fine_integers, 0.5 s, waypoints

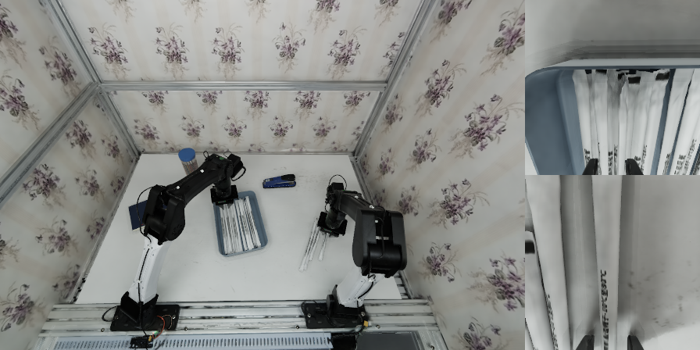R 282 -329 13, 0 0 -100, -39 -92 0, 19. L 386 81 55, -3 2 -100, 21 -98 -3, 16. Camera -128 -52 861, 64 -2 -76, -2 -100 1
28199,-32891,1303,30753,-6258,-13,1945,38593,8098,5489,-31003,-3349,464,1570

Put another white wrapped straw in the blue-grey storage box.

28246,-32821,1654,30778,-6264,-273,596,28510,18177,8826,-31163,-3313,187,1662
